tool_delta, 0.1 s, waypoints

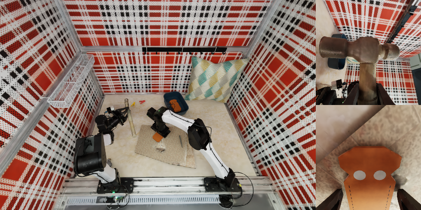R 27 854 447, 1 100 -1, 77 -1 -64, 77. L -188 662 514, 64 -2 77, -7 -100 4, 21. Camera 884, 1 76 64, 100 -1 0

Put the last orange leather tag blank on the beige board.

R500502484500499500499 L500500500500500500479
